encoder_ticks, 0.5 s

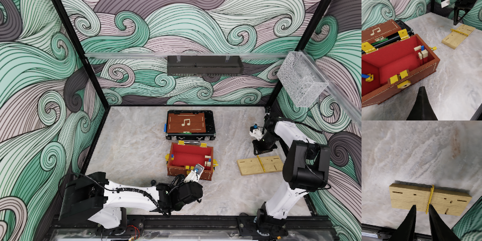R joints -11 103 74 -61 -3 -25, 321 -355 81, 4 5 -100, 24 -97 -4, 25. L joints -78 83 37 1 -36 -25, 169 -22 113, 70 -46 -55, -58 -81 -7, 0. Camera -139 40 871, 65 1 -76, 0 -100 0
1926,3218,2895,1354,2010,1764,25,1157,2989,2474,2063,1642,1765,0

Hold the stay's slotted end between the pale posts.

1904,3250,2905,1358,2051,1814,26,1152,3012,2404,2292,1644,1825,0
